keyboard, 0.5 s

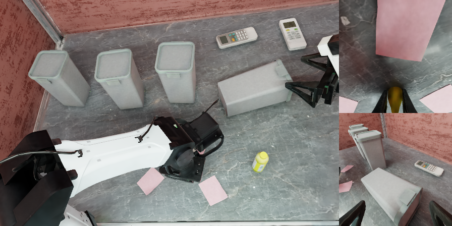R 230 546 379, -79 28 55, 59 7 81, 92. L -66 681 180, 0 100 0, 96 0 -27, 19. Camera 697, -14 87 47, 99 16 0

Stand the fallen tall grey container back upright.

R> a61 r26 w16 k41 e21 j8 x1 L> x13
